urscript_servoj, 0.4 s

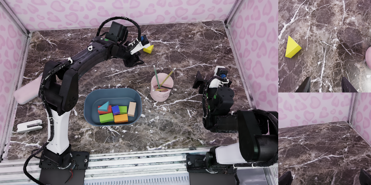R joints 0 89 13 65 2 3, 369 -310 110, 98 -4 -21, -5 -100 -5, 94. L joints -24 125 99 -30 30 37, 456 2 96, 22 -66 -72, -94 -33 2, 47. Camera -47 -10 851, 40 1 -92, 3 -100 0
servoj([-0.0036, 1.5501, 0.2192, 1.1339, 0.0383, 0.0500]) # right
rq_move(1) # right
servoj([-0.4235, 2.1824, 1.7256, -0.5218, 0.5163, 0.6376]) # left
rq_move(128) # left

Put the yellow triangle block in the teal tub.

servoj([-0.3975, 2.4022, 2.0021, -0.5065, 0.5763, 0.6088]) # left
rq_move(115) # left
